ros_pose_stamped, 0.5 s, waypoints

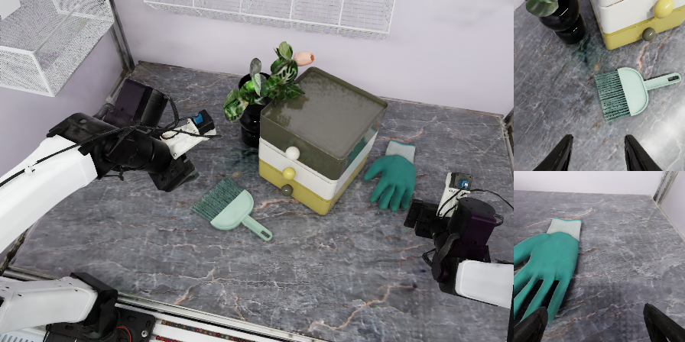R 374 -327 62, 88 -5 -47, -4 -100 4, 88. L 281 201 180, 49 -28 -82, -68 -71 -17, 45. Camera -114 -21 765, 57 12 -81, 21 -98 1
right_pose: {position: {x: 0.3738, y: -0.3275, z: 0.0623}, orientation: {x: 0.859, y: -0.007, z: 0.512, w: 0.027}}
right_gripper: {position: 0.0878}
left_pose: {position: {x: 0.2815, y: 0.2008, z: 0.1804}, orientation: {x: 0.877, y: -0.379, z: 0.295, w: 0.033}}
left_gripper: {position: 0.0446}

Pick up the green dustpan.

left_pose: {position: {x: 0.2948, y: 0.1080, z: 0.1357}, orientation: {x: 0.601, y: -0.771, z: 0.201, w: -0.061}}
left_gripper: {position: 0.0443}
